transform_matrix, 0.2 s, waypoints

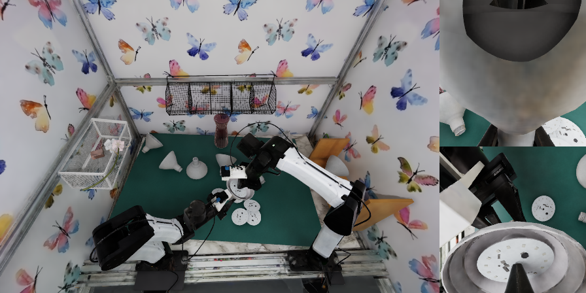R 217 -4 236, -5 38 -92, 100 7 -3, 0. L 210 27 168, 61 -79 -9, -79 -59 -20, 33. Camera -149 81 885, 66 0 -75, 0 -100 1
right matrix: -0.051 0.997 -0.055 0.217 0.923 0.068 0.380 -0.004 0.382 -0.031 -0.923 0.236; gripper: 0.000
left matrix: -0.106 -0.785 0.610 0.210 -0.188 -0.586 -0.788 0.027 0.976 -0.198 -0.086 0.168; gripper: 0.033

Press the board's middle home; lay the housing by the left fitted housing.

right matrix: -0.043 0.998 -0.047 0.217 0.918 0.057 0.393 -0.005 0.395 -0.026 -0.918 0.240
left matrix: -0.101 -0.782 0.615 0.211 -0.188 -0.592 -0.784 0.027 0.977 -0.194 -0.088 0.168; gripper: 0.000
